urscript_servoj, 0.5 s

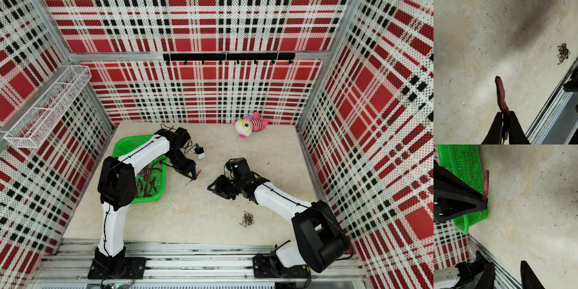R joints 29 81 43 -11 -34 51, 265 -52 119, 22 75 -63, -7 -63 -77, 26. L joints -27 124 107 -72 32 14, 336 34 102, -25 -47 -85, -58 -63 52, 6. Camera -127 -70 878, 64 0 -77, 0 -100 0
servoj([0.5104, 1.4139, 0.7584, -0.1992, -0.5864, 0.8891]) # right
rq_move(178) # right
servoj([-0.4714, 2.1710, 1.8618, -1.2626, 0.5663, 0.2400]) # left
rq_move(238) # left

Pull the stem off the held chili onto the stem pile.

servoj([0.6215, 1.4436, 0.7168, 0.1304, -0.4419, 1.0662]) # right
rq_move(177) # right
servoj([-0.4515, 2.0749, 1.6823, -0.9409, 0.7608, -0.3666]) # left
rq_move(246) # left
